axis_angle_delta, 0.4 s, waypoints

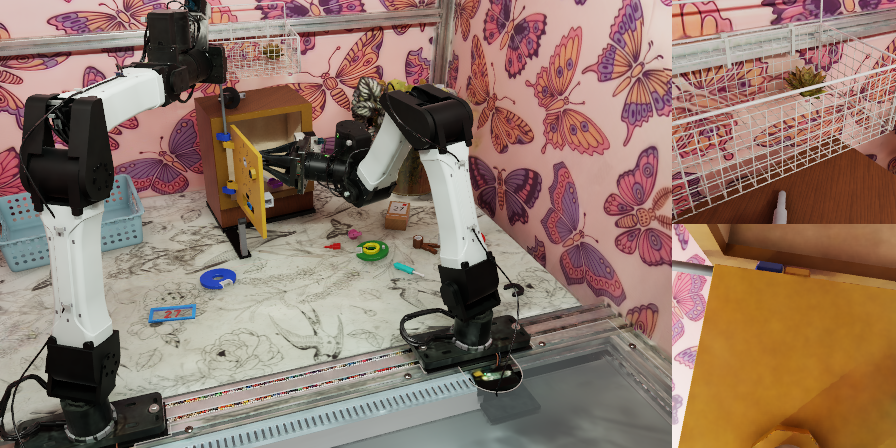R 422 -47 210, 44 89 9, 15 3 -99, 22. L 495 20 404, 86 -50 -10, -50 -87 0, 13. Camera -685 148 715, 82 -26 -51, -30 -95 0

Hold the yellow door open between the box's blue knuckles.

right position: 0.0 0.0 0.0; rotation: 0.30 0.78 -0.56 0.4; gripper: 0.0
left position: 0.0 0.0 -2.6; rotation: 0.53 0.85 0.00 2.1; gripper: 0.6
